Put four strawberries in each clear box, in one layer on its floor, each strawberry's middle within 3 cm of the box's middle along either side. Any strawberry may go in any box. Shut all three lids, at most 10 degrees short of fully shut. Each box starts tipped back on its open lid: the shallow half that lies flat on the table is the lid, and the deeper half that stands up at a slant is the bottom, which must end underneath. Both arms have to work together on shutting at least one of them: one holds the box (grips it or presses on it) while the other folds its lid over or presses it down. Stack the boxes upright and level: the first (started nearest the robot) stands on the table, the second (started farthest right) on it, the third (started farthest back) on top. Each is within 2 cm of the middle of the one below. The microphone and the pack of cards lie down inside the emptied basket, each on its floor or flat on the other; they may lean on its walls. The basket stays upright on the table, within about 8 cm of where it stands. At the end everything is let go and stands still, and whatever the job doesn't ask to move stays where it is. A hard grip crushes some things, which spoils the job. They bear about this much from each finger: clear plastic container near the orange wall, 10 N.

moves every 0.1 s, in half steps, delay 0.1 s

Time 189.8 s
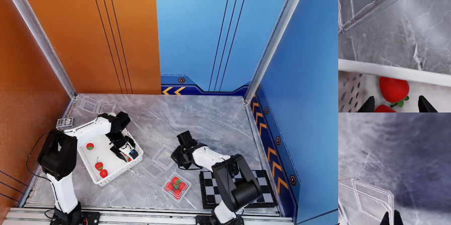C550 R508726356462589527571546447005 L452719357530593477434503425052

R504500501 L510526502
R504500501 L508526503
L508526501
L506524501
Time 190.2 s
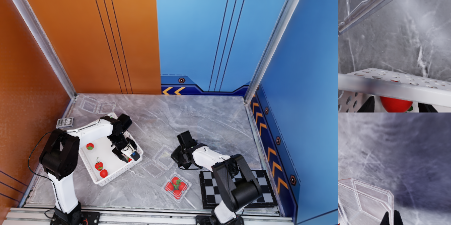C550 R508726356462589527570546446005 L453722357530593478434504425052

L506522499
L504516499
L502510500
L502508500
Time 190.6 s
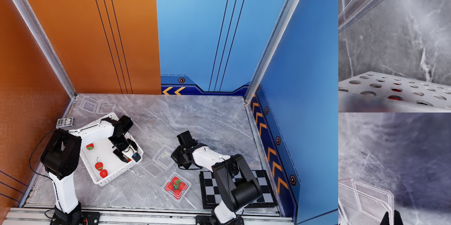C550 R508726356462589527570546446005 L454724356530593478434504425052

L500508500
L500508500
L500508500
L500506500
